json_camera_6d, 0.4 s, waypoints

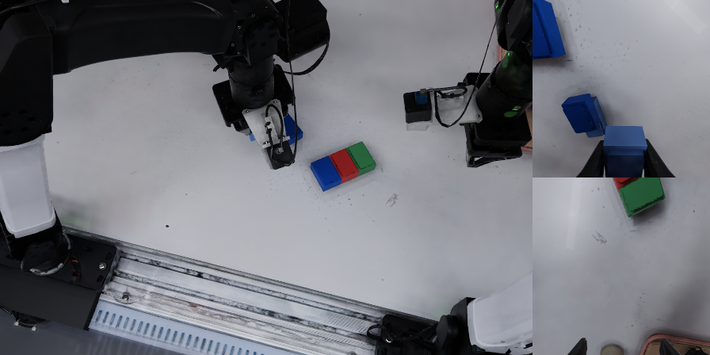R 295 -54 667, 1 43 90, 3 -90 43, 63. L -15 -83 723, 3 39 92, -94 33 -11, 31. Camera 720, -1 -41 -91
{"right": {"position": [0.295, -0.054, 0.667], "rotation": [-0.999, -0.026, 0.022, 0.033, -0.903, 0.429], "gripper": 0.063}, "left": {"position": [-0.015, -0.083, 0.723], "rotation": [0.350, 0.858, -0.376, -0.936, 0.334, -0.109], "gripper": 0.031}}

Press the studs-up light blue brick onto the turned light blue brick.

{"right": {"position": [0.295, -0.054, 0.667], "rotation": [-0.999, -0.026, 0.022, 0.033, -0.903, 0.428], "gripper": 0.064}, "left": {"position": [0.011, -0.146, 0.760], "rotation": [0.523, 0.781, -0.340, -0.851, 0.502, -0.156], "gripper": 0.017}}
